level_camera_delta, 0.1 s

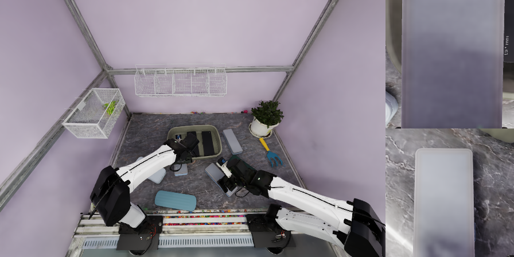R 168 716 252, -32 86 40, 77 -1 64, 89. L -74 675 339, -11 93 36, 99 6 14, 68. Camera 795, 0 77 63, 100 1 0

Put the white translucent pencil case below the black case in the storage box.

R495491502503499504501 L500493552504504496459
